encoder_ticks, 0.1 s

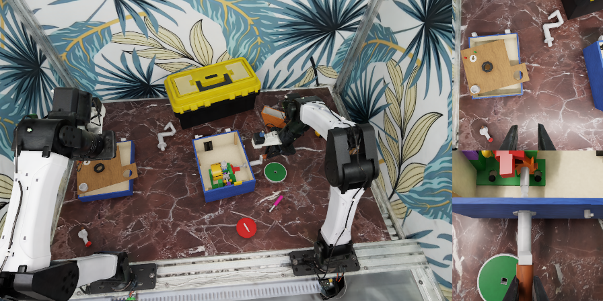R joints 6 112 85 -64 -29 -94, 351 -185 88, -8 49 -87, 99 16 0, 15. L joints -7 73 93 -81 -4 -6, 272 285 304, 47 1 -88, 0 -100 -1, 22. Camera -139 -7 882, 55 -3 -84, -8 -100 -1
2113,3324,3016,1320,1713,977,15,1972,2879,3106,1127,2005,1974,22

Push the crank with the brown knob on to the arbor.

2113,3314,2996,1327,1709,976,0,1972,2879,3106,1127,2005,1974,21
